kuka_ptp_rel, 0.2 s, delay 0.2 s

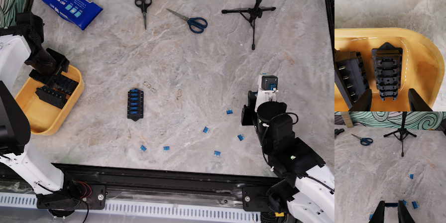R joints 28 48 21 -6 23 14, 278 -227 132, 87 2 -49, 3 -100 1, 17. L joints 10 111 83 -60 0 -53, 365 368 61, 5 1 -100, 89 -45 4, 50. Camera -2 -5 845, 31 3 -95, 1 -100 -3

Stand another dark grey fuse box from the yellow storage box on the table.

R: PTP_REL {A1 -0.20, A2 0.05, A3 -0.02, A4 0.31, A5 -0.40, A6 -0.39}
R: GRIP(2.3)
L: PTP_REL {A1 -0.31, A2 -0.61, A3 -0.91, A4 1.17, A5 -0.83, A6 -0.27}
L: GRIP(50.7)
